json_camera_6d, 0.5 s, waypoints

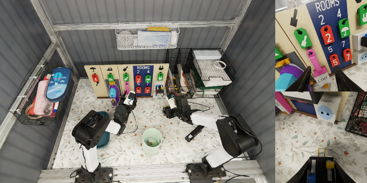R 201 125 952, -36 -1 93, 90 -26 35, 48. L -48 15 903, 20 -81 56, 93 33 15, 52. Camera 900, -2 -61 -79
{"right": {"position": [0.201, 0.125, 0.952], "rotation": [-0.238, -0.966, -0.100, 0.902, -0.258, 0.347], "gripper": 0.048}, "left": {"position": [-0.048, 0.015, 0.903], "rotation": [0.300, -0.492, -0.817, 0.934, 0.328, 0.145], "gripper": 0.052}}

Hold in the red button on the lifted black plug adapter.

{"right": {"position": [0.156, 0.024, 0.834], "rotation": [0.218, -0.960, 0.176, 0.608, 0.274, 0.745], "gripper": 0.004}, "left": {"position": [0.019, 0.035, 0.799], "rotation": [0.633, 0.299, -0.714, 0.417, 0.646, 0.640], "gripper": 0.071}}
